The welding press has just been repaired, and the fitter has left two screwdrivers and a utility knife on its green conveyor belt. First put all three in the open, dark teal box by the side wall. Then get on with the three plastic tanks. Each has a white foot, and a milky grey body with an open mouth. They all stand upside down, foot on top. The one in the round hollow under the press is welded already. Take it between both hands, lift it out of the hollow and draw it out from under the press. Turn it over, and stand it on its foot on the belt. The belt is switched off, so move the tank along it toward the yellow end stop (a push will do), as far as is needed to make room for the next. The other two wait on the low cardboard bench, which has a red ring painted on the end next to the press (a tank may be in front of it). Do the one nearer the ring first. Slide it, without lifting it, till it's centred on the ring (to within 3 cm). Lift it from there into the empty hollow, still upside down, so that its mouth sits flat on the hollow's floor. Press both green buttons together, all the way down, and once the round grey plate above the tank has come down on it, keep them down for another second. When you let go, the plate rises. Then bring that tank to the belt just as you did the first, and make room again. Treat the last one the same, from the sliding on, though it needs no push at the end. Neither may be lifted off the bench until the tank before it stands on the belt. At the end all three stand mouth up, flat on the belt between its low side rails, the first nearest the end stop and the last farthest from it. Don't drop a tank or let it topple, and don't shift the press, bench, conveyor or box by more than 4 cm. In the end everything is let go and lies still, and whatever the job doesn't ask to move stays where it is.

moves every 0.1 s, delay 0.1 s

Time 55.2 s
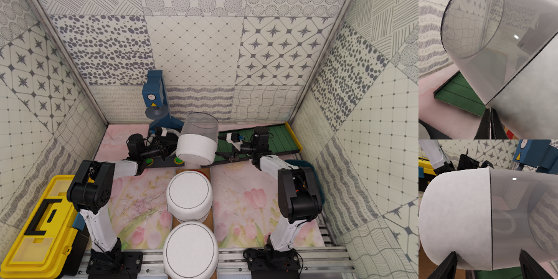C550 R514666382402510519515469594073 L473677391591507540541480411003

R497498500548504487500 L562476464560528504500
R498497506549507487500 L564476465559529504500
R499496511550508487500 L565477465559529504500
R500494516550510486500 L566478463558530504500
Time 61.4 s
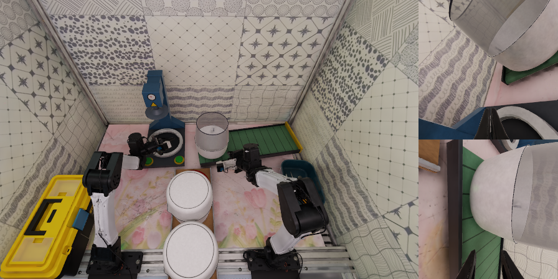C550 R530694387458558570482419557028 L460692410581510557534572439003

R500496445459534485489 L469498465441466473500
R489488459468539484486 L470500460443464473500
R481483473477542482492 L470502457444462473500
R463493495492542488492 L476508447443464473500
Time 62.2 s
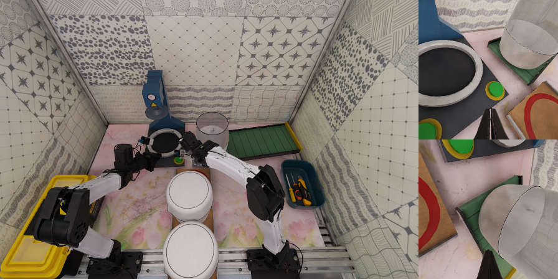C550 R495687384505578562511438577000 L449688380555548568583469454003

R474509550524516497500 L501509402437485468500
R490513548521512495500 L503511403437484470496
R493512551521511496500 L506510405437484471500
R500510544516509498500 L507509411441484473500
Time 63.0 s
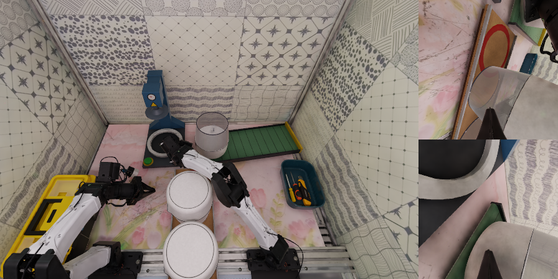C550 R482701408521556580523418552000 L451685336571563530553423536000

R538490514503500501500 L500503486495498496500
R544477515504499504500 L501503493
R551473515503499505500 L500503494
R563473517502500504500 L500502494
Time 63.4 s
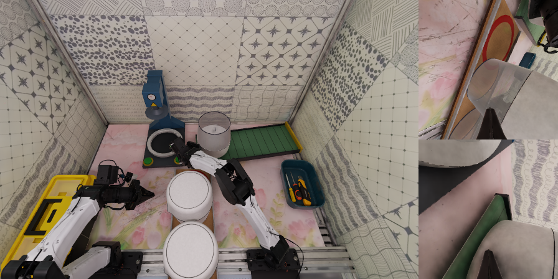C550 R491706410520557579521418554000 L451685332573563527549424544000

R569474518503502503500 L500502494
R569476517503502502500 L501502494
R566478514503501501500 L501502494
R563479513503500501500 L501502495
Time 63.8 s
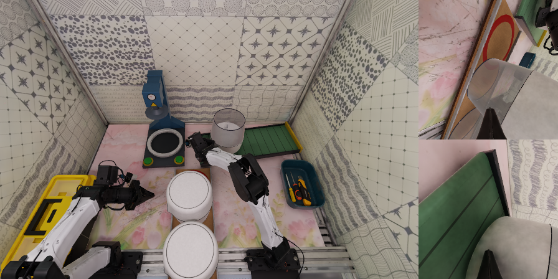C550 R510704414520559578523420555000 L451686332573563527549424544000

R562478512504500502500 L500500497
R565478512505501501500
R567477512506502501500
R567478512506502500500
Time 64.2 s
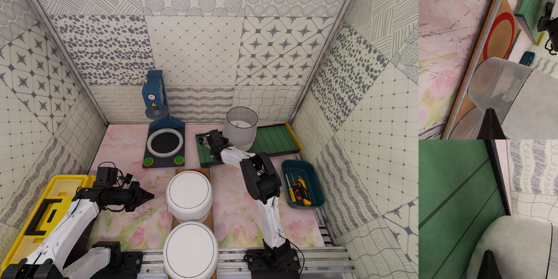C550 R527704417520560577523421556000 L451686331574562527548424544000

R567477512507502500500
R566477511507502499500
R565476511507502499500
R565476511508502499500
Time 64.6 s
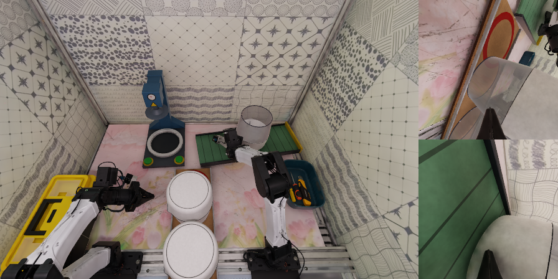C550 R545705421521560577524420555000 L451686331574562527548424543000

R565475510508501498500
R566475509509502498500
R566476508509502497500
R564478505508504497500
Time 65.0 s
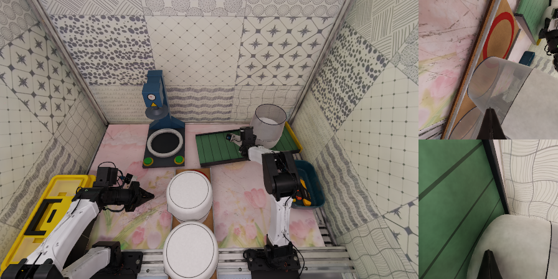C550 R564705424523558578524419553000 L451686331574562527548424543000

R562481502507506497500
R544483499505505498500
R527485498504503499500
R513488497504501499500
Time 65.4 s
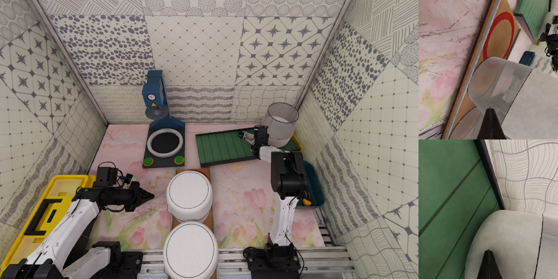C550 R579703426528555579525417549000 L451686331574562527548424543000

R508488498504501499500
R508488498504501499500
R508488498503501500500
R508488498503501500500
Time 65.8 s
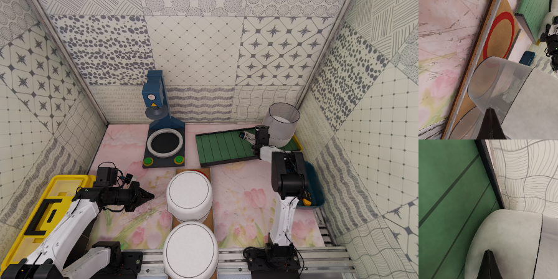C550 R580703426528554579525416549000 L451686331574562527548424543000

R507488498
R507489498
R505490500
R502492501
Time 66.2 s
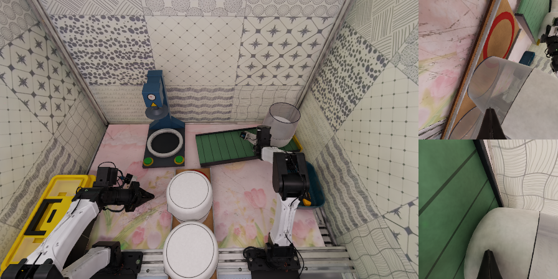C550 R581701426528554580525416548000 L451686331574562527548424543000

R501495501
R500497501
R500498501
R500498501
R500498501
R500498501
R500498501
R500498501
R499498501
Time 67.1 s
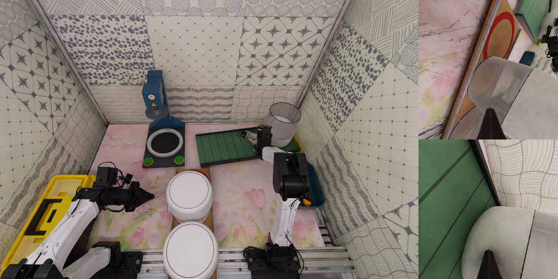C550 R582700426529553580525415547000 L451686331574562527548424543000

R499498501
R499498501
R499499501
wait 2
R495494488500502500500
R491489475499504500500
R477483455498504504500
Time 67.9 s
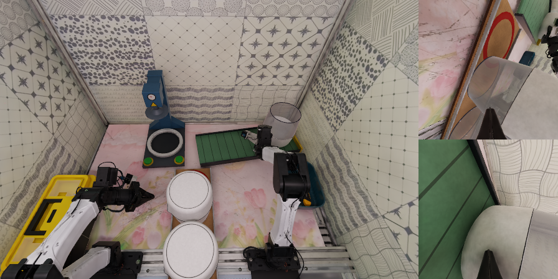C550 R582699424531552580525415546000 L451686331574562527548424543000

R463484442497502509500
R447498434495500527500
R442512431493501544500
R445524430490505558500
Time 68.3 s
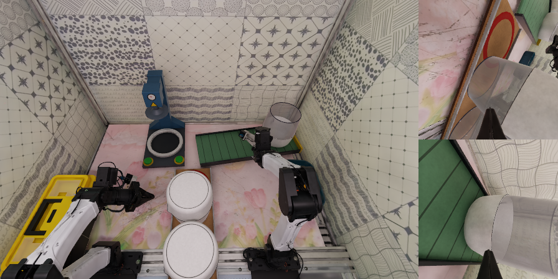C550 R574684409528549582536415538000 L451686331574562527548424543000

R445532429486507566500
R445534429481509568500
R444533429477510568500
R445530428473512567500
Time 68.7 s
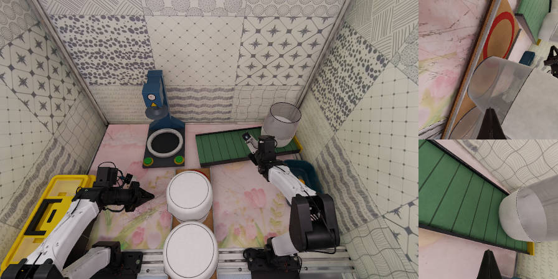C550 R563682390504559581579449534000 L451686331574562527548424543000

R445529427469513565500
R446527426465513564500
R447526426462513562500
R449525426458514560500
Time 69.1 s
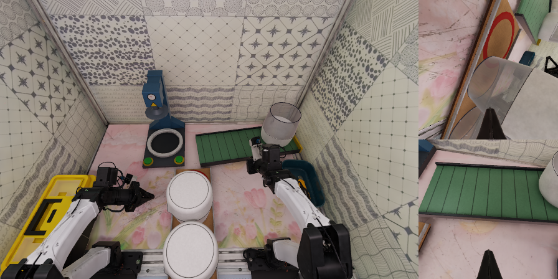C550 R552680373476564573597508525000 L451686331574562527548424543000

R449522426455514558500
R451522427452512555500
R453522428450511552500
R455526426452504542500 L500500501
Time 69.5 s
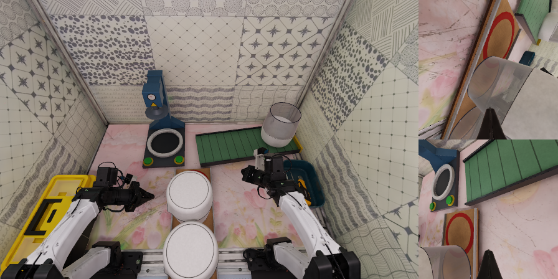C550 R541680356451564559580560501000 L451686331574562527548424543000

R455527423456498534500
R453529420462489525500 L506505489500503501500
R453530418467482519500 L512510478501507500500
R453529427472479514500 L523516465502514500500
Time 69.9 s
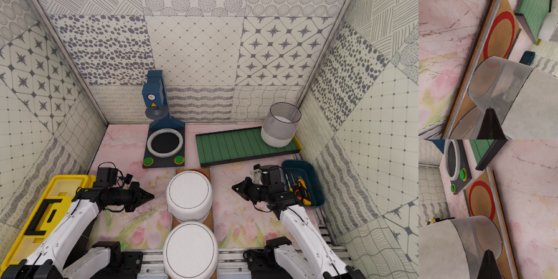C550 R529684338432561540559579481000 L451686329574562526549424543000

R454527437476478512500 L531517459503518498500
R455522453484481511500 L536513468505518495500
R456517466491484512500 L538508480506514491500
R464523468490485508500 L533510483502512492500
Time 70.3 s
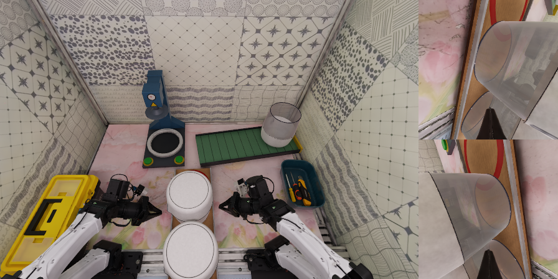C550 R516689321420557516555582481000 L461693315579561511555422531000

R472529466487485503500 L529514481499511493500
R484525472488489501500 L519509488498507495500
R492519478490492500500 L511503496499503496500
R498512484492495500500 L507495503501500496500
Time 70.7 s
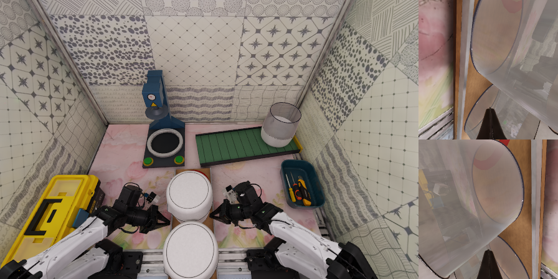C550 R508695315416555505553583483000 L468698308582558501556421525000

R499511485492495500500 L505495504501500497500
R500512483491495499500 L504496502
R500513483491495498500 L503497501
R500513484491495498500 L503497501
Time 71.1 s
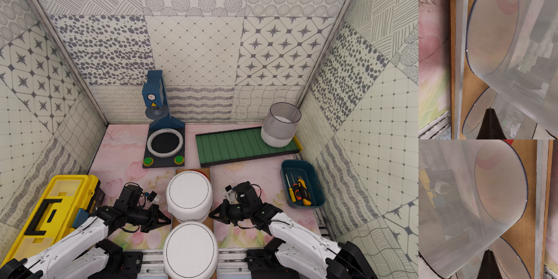C550 R507695314416553504552584484000 L469698309582557502555420525000

R501510488493497498500 L502498500
R502507492495498498500
R502503496
R501501498
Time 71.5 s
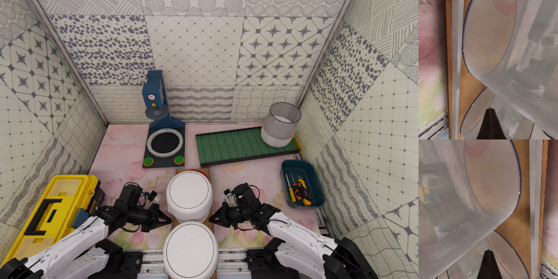C550 R507697311416555498554582480000 L470697310583556502553419525000

hold
hold
R500499502
R499499502
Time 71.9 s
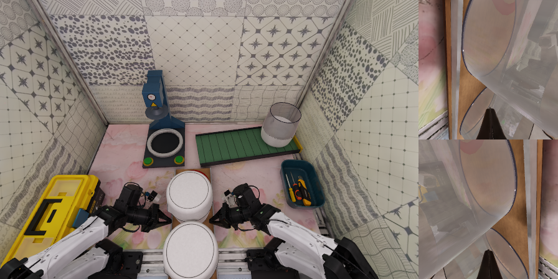C550 R508698310417555497555581479000 L470697310583555502553419525000

R499499502
R499498502
R499498502
R499498502
R499498502
R499498502
R499498502
R499498502
R499498502
R500498502
R500499502
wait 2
R494497508502500502500 L506498508502500499500
R488496514503498502500 L513496516504501498500
R489497525503498501500 L512496528504501498500
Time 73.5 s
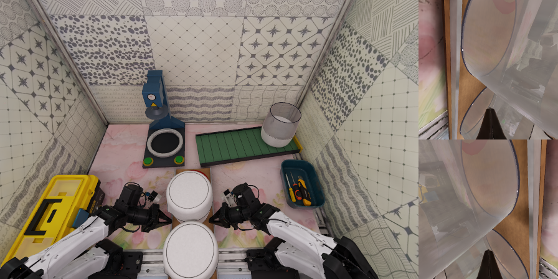C550 R507697311417555497555581480000 L470697310583555501554419525000

R494498532502497501500 L508494540505501498500
R498499538 L504494547505501498500
R501498544501499501500 L502493551506501498500
R500498543501498502500 L502492552506502498500
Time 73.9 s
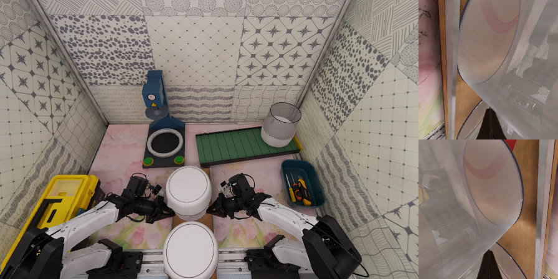C550 R504698322418556497556581481000 L472699319582557498555421528000

R500497542500497502500 L502493552505502497500
R497494541500496505500 L503489551506503494500
R495490542500496508500 L506486550506503492500
R502477529504500518516 L497476538508498484514
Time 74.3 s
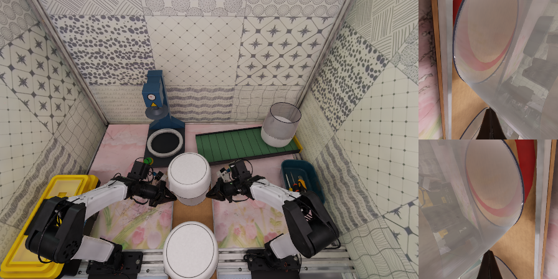C550 R504697339417556499555581482000 L472698336583556499554420527000

R511466516507504526516 L487469526509492476505
R520461507511507531530 L476463523509483474500
R524456508514509532519 L473460525508476475500
R518459511515507528521 L481458528507476478505
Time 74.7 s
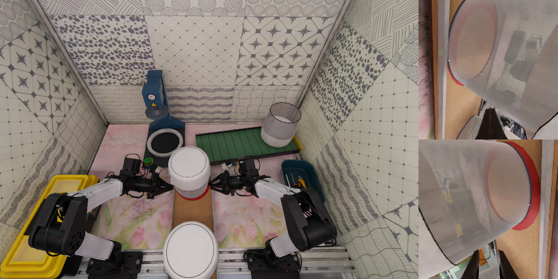C550 R508691347408538509536592484028 L466693345590540514536411528001

R511464512514504524511 L488460529507477479505
R506468510514500521516 L493463526506481480506
R505476507512498519511 L493466523506484479505
R506484506509497516517 L492469521506486480505
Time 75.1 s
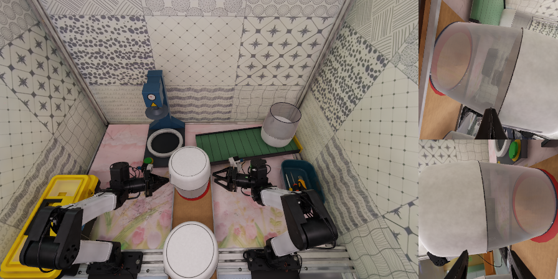C550 R512683352403514520514599496051 L463685350591523534512406530002

R506486504508495515511 L492474519505488481500
R506493506505496511514 L493487516501490485500
R505500508501496509509 L493496514499491488500
R500498509499497505506 L498498512499494493500
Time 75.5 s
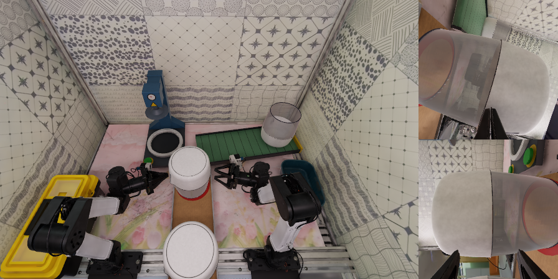C550 R513682356402501518501600500070 L462682354590509542494405532003

R496497510498498502500 L502499510499496498500
R497497504 L502495507501497500500
R498501501497500500500 L500495507502497500500
R500504497495500500500 L499496507502497500500
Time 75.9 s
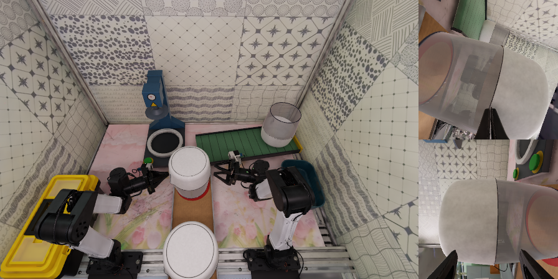C550 R512681360401498517498600503074 L462683356590507544490407535003

R500504497495499500500 L498495506502497500500
R500504496495499500500 L498495506502497500500
R499504496495499500500 L498495506502497500500
R500504497496499500500 L499496505502498500500
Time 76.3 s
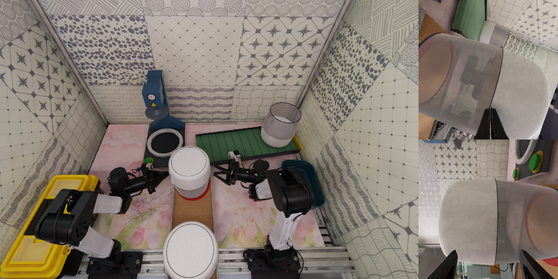C550 R512681360401498517498600502074 L462683356589507545490407534003

R500503497497500500500 L499497503
R500503497 L499497502
R500503497 L500498501
L500498500
